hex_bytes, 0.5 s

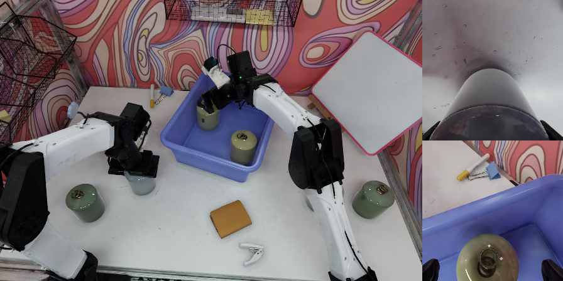R 2 596 685, -56 63 54, 69 0 72, 93. L -207 669 431, 2 99 16, 99 0 -11, 80. Camera 736, 0 77 64, 100 0 0

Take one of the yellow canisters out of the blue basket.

65A7F299480E7E68050008008078008008008004B8
